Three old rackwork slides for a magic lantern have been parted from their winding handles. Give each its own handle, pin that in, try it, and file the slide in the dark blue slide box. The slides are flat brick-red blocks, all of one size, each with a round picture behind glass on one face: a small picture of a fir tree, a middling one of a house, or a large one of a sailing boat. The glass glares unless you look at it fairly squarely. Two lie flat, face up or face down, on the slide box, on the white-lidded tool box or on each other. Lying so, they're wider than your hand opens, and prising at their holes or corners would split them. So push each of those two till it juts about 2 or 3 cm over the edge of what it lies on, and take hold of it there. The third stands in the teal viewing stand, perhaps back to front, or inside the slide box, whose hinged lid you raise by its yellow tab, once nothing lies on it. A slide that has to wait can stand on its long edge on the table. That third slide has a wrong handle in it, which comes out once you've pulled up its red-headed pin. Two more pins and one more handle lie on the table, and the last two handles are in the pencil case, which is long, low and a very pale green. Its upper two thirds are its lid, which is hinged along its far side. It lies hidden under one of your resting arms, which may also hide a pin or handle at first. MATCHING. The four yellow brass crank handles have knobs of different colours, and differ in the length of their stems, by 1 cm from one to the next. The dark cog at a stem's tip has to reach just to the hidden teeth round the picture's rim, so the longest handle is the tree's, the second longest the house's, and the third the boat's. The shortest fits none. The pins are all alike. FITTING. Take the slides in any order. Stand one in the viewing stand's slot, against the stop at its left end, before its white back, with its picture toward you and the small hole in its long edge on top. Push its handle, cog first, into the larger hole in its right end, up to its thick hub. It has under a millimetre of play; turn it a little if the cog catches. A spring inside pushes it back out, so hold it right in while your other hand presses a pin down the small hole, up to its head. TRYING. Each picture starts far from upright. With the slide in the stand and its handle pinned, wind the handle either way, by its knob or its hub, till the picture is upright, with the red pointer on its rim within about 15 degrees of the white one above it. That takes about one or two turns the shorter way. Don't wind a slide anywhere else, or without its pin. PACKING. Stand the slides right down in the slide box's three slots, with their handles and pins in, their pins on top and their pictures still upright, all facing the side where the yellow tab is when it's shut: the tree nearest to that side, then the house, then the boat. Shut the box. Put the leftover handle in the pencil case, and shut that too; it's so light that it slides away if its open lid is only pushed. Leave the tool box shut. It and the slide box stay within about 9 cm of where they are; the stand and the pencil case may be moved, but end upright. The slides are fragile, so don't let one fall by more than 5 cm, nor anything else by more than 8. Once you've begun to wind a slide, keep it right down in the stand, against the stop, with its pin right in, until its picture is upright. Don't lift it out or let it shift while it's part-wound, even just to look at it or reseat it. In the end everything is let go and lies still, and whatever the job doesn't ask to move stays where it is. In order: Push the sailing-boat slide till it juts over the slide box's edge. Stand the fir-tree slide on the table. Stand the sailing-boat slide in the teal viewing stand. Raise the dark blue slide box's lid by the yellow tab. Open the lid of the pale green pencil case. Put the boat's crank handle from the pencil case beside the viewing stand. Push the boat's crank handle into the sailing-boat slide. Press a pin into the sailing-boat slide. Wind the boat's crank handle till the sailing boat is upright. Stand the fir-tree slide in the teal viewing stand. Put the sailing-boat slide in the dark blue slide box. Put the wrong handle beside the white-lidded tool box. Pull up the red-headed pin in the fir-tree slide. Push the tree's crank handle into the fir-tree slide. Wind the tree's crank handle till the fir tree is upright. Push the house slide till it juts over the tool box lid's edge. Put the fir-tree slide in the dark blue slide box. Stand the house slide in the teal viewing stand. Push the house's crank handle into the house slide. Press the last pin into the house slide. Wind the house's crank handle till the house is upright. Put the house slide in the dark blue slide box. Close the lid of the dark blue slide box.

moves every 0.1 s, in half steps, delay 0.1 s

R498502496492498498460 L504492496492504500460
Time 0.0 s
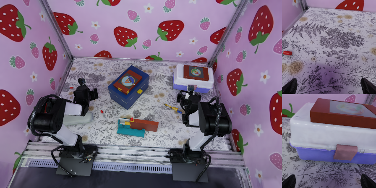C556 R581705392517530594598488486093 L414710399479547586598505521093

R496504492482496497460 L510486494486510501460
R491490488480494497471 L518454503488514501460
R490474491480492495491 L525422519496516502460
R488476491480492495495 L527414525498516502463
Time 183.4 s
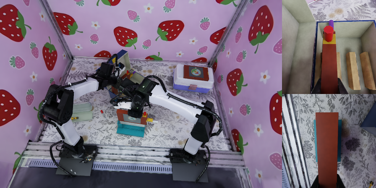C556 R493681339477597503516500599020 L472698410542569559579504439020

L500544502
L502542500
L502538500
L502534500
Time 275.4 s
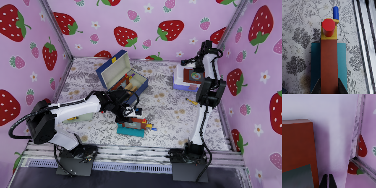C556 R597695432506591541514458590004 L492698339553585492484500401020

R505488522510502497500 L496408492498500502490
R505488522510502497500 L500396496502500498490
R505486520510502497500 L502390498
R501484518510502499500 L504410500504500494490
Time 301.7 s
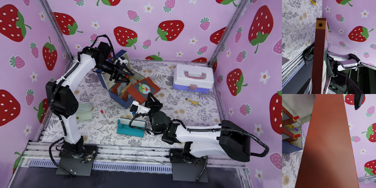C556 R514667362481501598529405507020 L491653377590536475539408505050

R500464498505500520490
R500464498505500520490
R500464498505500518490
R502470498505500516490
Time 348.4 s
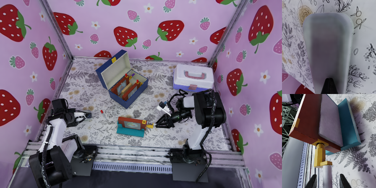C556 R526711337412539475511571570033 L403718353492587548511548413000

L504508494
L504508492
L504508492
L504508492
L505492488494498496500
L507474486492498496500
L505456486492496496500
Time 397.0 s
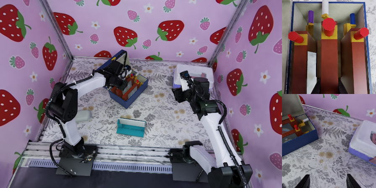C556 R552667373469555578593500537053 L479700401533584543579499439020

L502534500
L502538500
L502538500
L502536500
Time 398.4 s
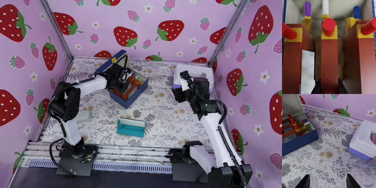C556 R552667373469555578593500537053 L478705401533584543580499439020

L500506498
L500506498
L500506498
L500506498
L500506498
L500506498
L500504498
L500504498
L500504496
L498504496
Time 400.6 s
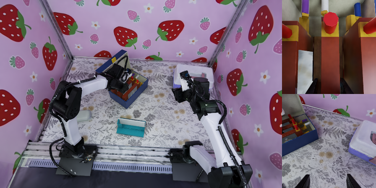C556 R552667373469555578593500537053 L479707401533585541580498439031

R461496520500488502500 L492454490498500500500
R440492535502482502500 L495438490
R430486546504480502500 L496428492
R436478543508482504500 L495440490
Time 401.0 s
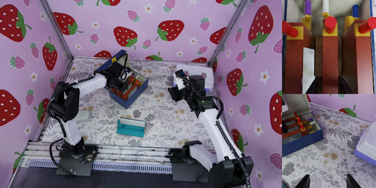C556 R545668375463557574590501544053 L478702400532586541580499440031

R434474545508484504500 L493442488498502500507
R430472548510484505500 L494440490500500500507
R424472550508482506500 L496432494
R424474550508484506500 L479424483502498496500
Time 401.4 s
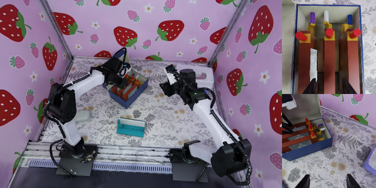C556 R534667382455555570584501554053 L478693400532585541580499440038

R424474548506484506500 L465422472500496494500
R422472546506484506500 L452424462498494494500
R422474546506486506500 L440438457498490492500
R424476544506486506500 L435454451497488490500
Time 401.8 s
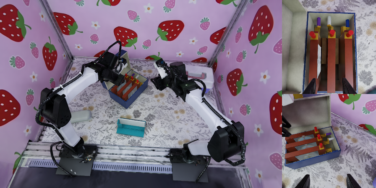C556 R521664389448554566579500561053 L473680397533584544581499442038

R424478544506486506500 L429470446495488490500
R448482533504492506500 L450494456492492494500
R446484533504492506500 L450508458490490495500
R442484533502492506500 L448516455490488495500
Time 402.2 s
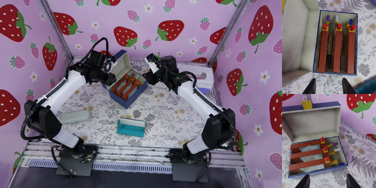C556 R511662395443552564575500567053 L462672391533581548585497447038

R426482542502488506500 L431516443490484493500
R443488531502492506500 L450506456494488492500
R445492531502492506500 L452504458496488492500
R442490533502492506500 L448514457496486492500
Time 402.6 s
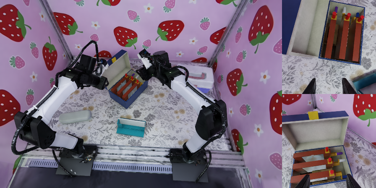C556 R501660400439551561571500571053 L452671384530581550589495454038

R426484544502490506500 L433522447494482492500
R443492531500492504500 L450518460494486492500
R445498529498494504500 L454514462496484492500
R443502531498494504500 L450518460494482492500
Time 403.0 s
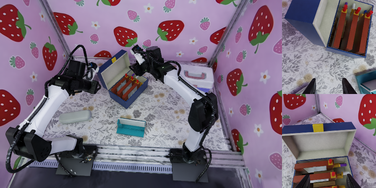C556 R491658406436548559568499574053 L442671377527580554593493463038

R428502540498492504500 L435524449492476492500
R445512527496494502500 L454518460494482494500
R449520525494494500500 L458518460494482494500
R453520524494496500500 L460520464492482494500
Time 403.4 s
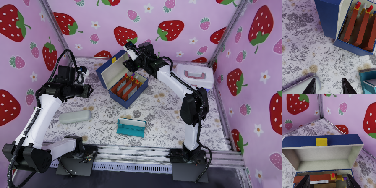C556 R482657412433546558565499576053 L433671371522579557596492474038

R449516529496496500500 L452522462492478494500
R453522522494496500500 L460518466494482494500
R473524511492498498500 L479520477494490494500
R479524511492498498500 L487520483492492494500
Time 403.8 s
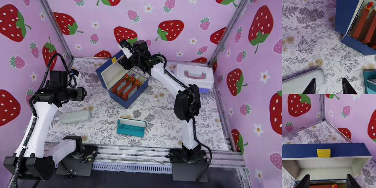C556 R474657417431545557563499578053 L425671366516578560599492485038

R481522511494498500500 L489518487492494494500
R479522513494498500500 L487516487492492494500
R479526511494498500500 L489514487494492494500
R478524509494498500500 L491514488494494494500
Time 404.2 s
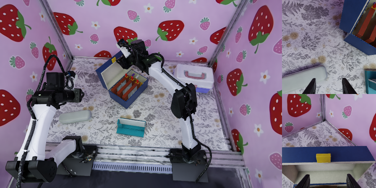C556 R472658419430545556562499578053 L422671364513579560599491490038

R480522507494498500500 L491514488496494494500
R480520507494498500500 L490514491496494494500
R482520507494498500500 L494514490496494494500
R488520503492500498500 L498516494494498494500
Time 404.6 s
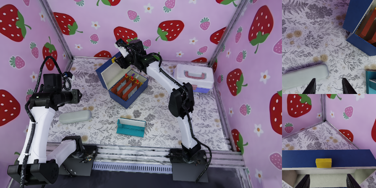C556 R469659421430545556562499579053 L420670362511578561599491494038

R492522500492500498500 L502518496494500494500
R496520498492500498500 L504520500494500494500
R496518498494500498500 L506518500494502494500
R496518500494500500500 L506518500494502494500
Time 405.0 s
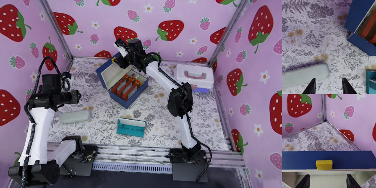C556 R469659421430545555561499579053 L419670362510579561599491496038

R496518500 L506518502494502494500
R496516500 L504514502496502496500
R496512500 L502508502
R498508498 L500504502
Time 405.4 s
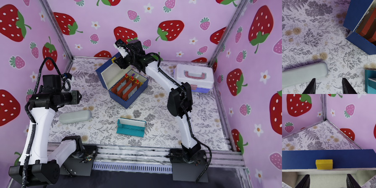C556 R468661421430546555562501579053 L420671361512579560599489495038

hold
hold
hold
hold
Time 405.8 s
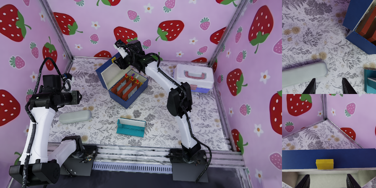C556 R468662421430546554561501579053 L420672361513580559599488495038

R494504500
R486510501502498500500
R480516503502498500494
R478520507502500500494
R477520515
R481510521
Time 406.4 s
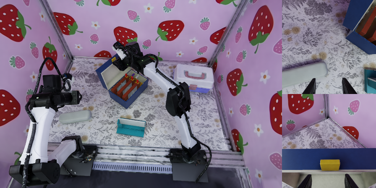C556 R465665420429548552560502580047 L420672361513580559599488495038

R483498523506502504500
R491486520508502504500
R491484518508502504500
R489484519508502504500
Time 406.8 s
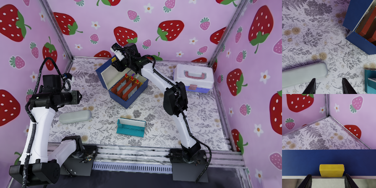C556 R463668422429548551560502580047 L420672361513579559599488495038

R487490521506502504500
R485496519506502502500
R491498514
R495498510
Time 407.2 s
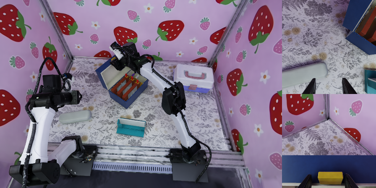C556 R461668424428546552560502580047 L420672361513579559599488495038

R498496508
R500496508
R500496508
R500496508
R500498508
R502498506
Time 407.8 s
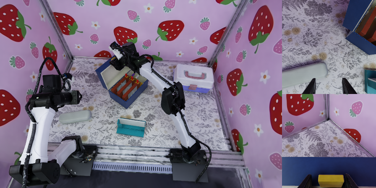C556 R460668424428546552560501580047 L420672361513579559599488495038

R502498504
R500496502
hold
hold
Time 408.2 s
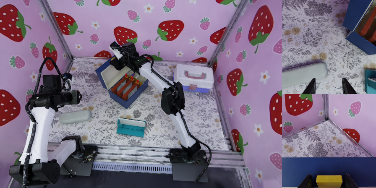C556 R460668424429546553560501580047 L420672361513579559599488495038

hold
hold
R500498500500500500480
R500498500500500500480
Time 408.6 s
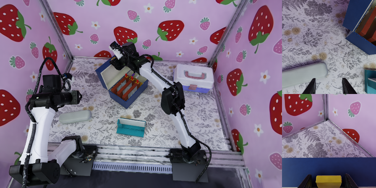C556 R460667425429546554561501580043 L420672361513579559599488495038

R500500500500500500489
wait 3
R515498485498498498507
R533494472
R554496455496498494500
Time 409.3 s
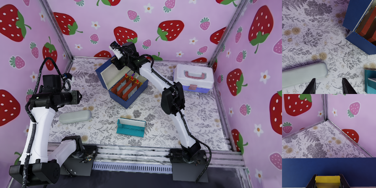C556 R461667425429545554561500579030 L420672361513579559599488495038

R571498442492498490500
R579504436489496487500
R579512434489496487500
R579520434489496487500
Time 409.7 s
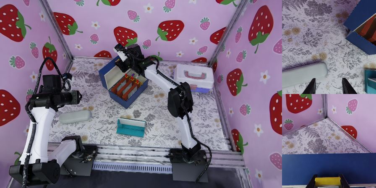C556 R469667419430547554561501579030 L420672361513579559599488495038

R579526434489496487500
R577534436491496486500
R573542438491496486500
R571548440491496486500
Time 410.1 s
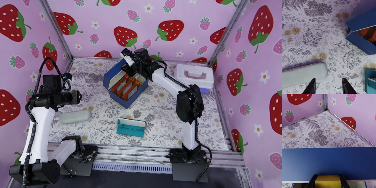C556 R479670411432551553562501579030 L420672361513579559599488495038

R569554444491496484500
R565564447491496484500
R563570447489496485500
R560580451489496483500
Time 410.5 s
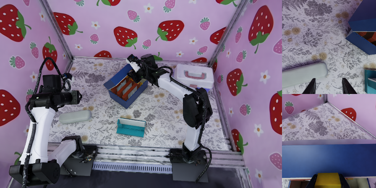C556 R487675405433554551561501579030 L420672361513579559599488495038

R558588453489498483500
R554596455489498483500
R554606459487500481500
R546606466485500481500
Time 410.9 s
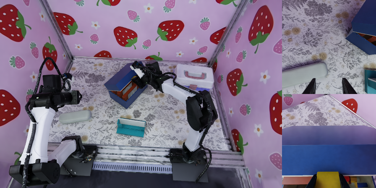C556 R493683400434556550561500580030 L420672361512579559599488495038

R541604472485500481500
R535600476487502483500
R531596480487502483500
R527592485487502485500
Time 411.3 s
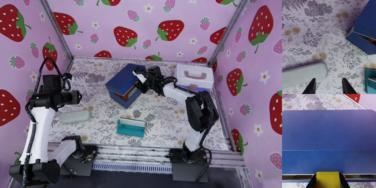C556 R497692397436560548561501580030 L420672361512579559599488495038

R523584487489502485500
R519574489491502488500
R518562491494502490500
R516552491494502492500
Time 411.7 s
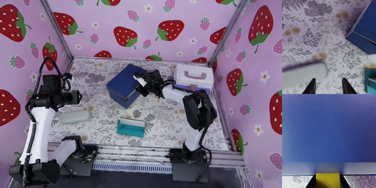C556 R499700396439565546561501580030 L420672361512579559599488495038

R514548493494502492500
R514548493494502492500
R514548493494502492500
R512540493496502494500
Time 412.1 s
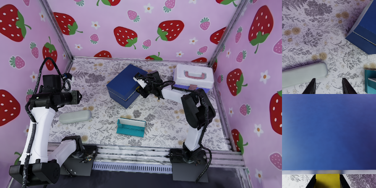C556 R499704395440566545560501580030 L420672361512579559599488495038

R512532493496502496500
R512526493
R512526493496502496500
R512526493496502496500
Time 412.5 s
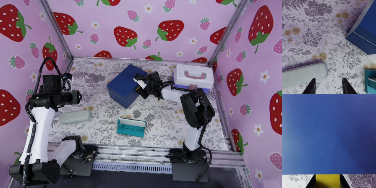C556 R499705395440567544560501580030 L420672361512579559599488495038

R512524493496502496500
R512522493496502496500
R510518494496502496500
R510516494496502496500
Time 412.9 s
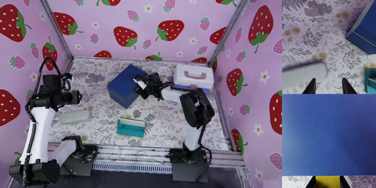C556 R499706395440566545560500580030 L420672361512579559599488495038

R508514494494502496500
R508512494494502496500
R508510492494500496500
R506510492496500496500
R506510492496500496500
R506510492496500496500
R506510492496500496500
R506508492496500496500
R506508492496500496500
R507518490494500494500
R509524488492500494500
R511530485490502493500
R509530486490502493500
R511534483490502493500
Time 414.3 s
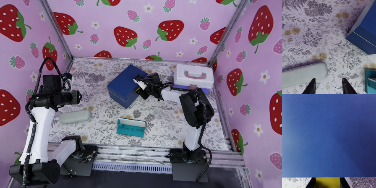C556 R499707395440567545560500580030 L420672361512579559599488495038

R513538483488502493500
R515540481488502493500
R515544481486502491500
R513544479486502491500
R513544479486502491500
R513544479486502491500
R515544481486502491500
R515544481486502491500
R515544481486502491500
R513544479486502491500
R513544479486502491500
R515544479486502491500
R515544481486502491500
R509532486490500495500
R504520492494500496500
R502512496496500498500
R498504498500500500500
R500504500
R500504500
R500504500500500500523
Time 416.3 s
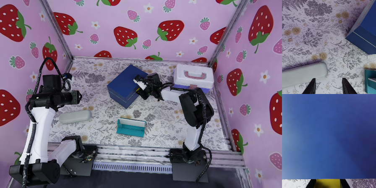C556 R499708395441567545561500580030 L420672361512579559599488495038

R500504500500500500523
R494496504502498502513
R487476515508498508500
R485468517510498507500
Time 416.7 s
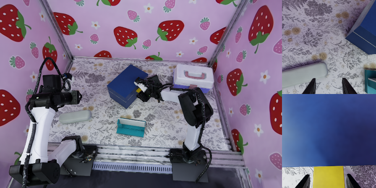C556 R502712393444572542562502579052 L420672361512579559599488495038

R485468517510498507500
R498458506510498507500
R512448493508496508500
R525436481506498506500
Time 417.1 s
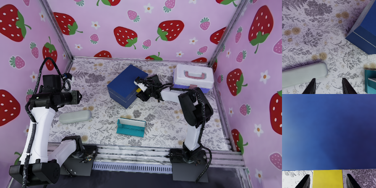C556 R501711394444571543562501579052 L420672361512579559599488495038

R537426470506498506500
R554424455498504502500
R565430441492508500500
R581430430484516499500
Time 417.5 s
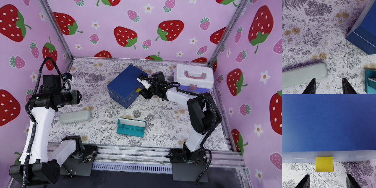C556 R506699392443567548563499578052 L420672361512579559599488495038

R592432423480522499500
R592448427476526497500
R589466431474528497500
R583484436472528495500
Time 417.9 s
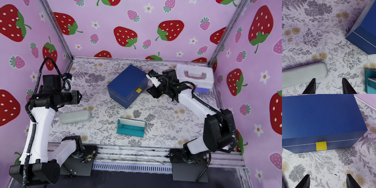C556 R519684384446567552570501571052 L420672361512579559599488495038

R585488440474530495500
R587484442476534497500
R587478444480534499500
R587482444480536499500
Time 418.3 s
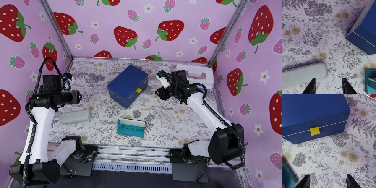C556 R531680377455572553579506561052 L420672361512579559599488495038

R587486444480538499500
R579490448482536499500
R579492446482536501500
R581494446484538501500
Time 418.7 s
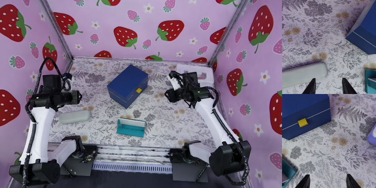C556 R544677371464575556589509545052 L420672361512579559599488495038

R572496452486534501500
R572498450488536501500
R573500448486538501500
R564502453488534503500
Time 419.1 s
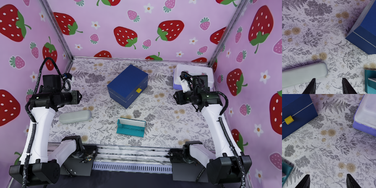C556 R556675365474577559595510528052 L420672361512579559599488495038

R556504455488532503500
R548504460488528503500
R544504462490526503500
R538502466492524502500
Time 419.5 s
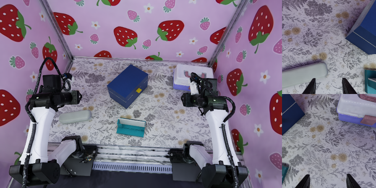C556 R565674360483578560599512512052 L420672361512579559599488495038

R529498471494520502500
R523498473494516502500
R521498477494514500500
R519494479496514500500
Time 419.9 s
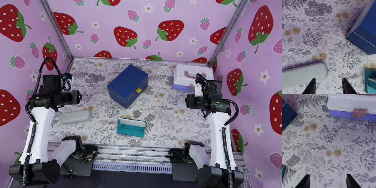C556 R570674358488579560599512504052 L420672361512579559599488495038

R517492481496514500500
R519490481498514502500
R515492481498512502500
R511494483498508502500
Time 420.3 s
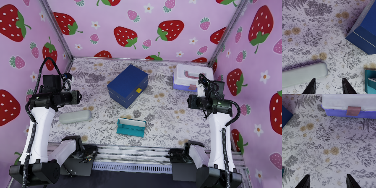C556 R573674356491580560599512498052 L420672361512579559599488495038

R501494486
R499496490
R497496490
R497496490
